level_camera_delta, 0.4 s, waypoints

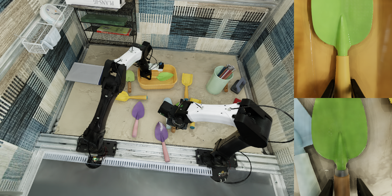R 176 824 335, 10 95 28, 95 -1 -31, 36. L 30 828 653, 33 94 -2, 2 -3 -100, 23. Camera 845, 2 86 51, 100 -2 0

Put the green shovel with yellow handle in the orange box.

R500500500500500500499 L498498500501500502477
